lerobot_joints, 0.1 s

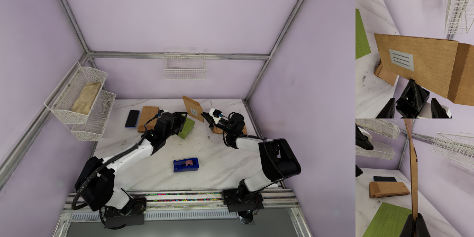R joints 8 89 37 54 -43 -19, 394 -133 238, 64 77 1, 72 -60 34, 5. L joints -42 86 60 9 -1 -89, 355 -17 271, 71 -64 -28, 20 -20 96, 44. Camera -115 77 875, 61 -8 -79, -9 -100 3
{"right_j1.pos": 7.7, "right_j2.pos": 89.1, "right_j3.pos": 37.3, "right_j4.pos": 53.5, "right_j5.pos": -42.8, "right_j6.pos": -19.0, "right_grip.pos": 6, "left_j1.pos": -42.1, "left_j2.pos": 85.7, "left_j3.pos": 60.0, "left_j4.pos": 9.3, "left_j5.pos": -0.6, "left_j6.pos": -88.5, "left_grip.pos": 47}

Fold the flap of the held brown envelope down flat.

{"right_j1.pos": 8.0, "right_j2.pos": 89.1, "right_j3.pos": 36.9, "right_j4.pos": 54.2, "right_j5.pos": -41.9, "right_j6.pos": -41.3, "right_grip.pos": 0, "left_j1.pos": -41.1, "left_j2.pos": 86.2, "left_j3.pos": 60.4, "left_j4.pos": 9.2, "left_j5.pos": 1.3, "left_j6.pos": -88.5, "left_grip.pos": 48}
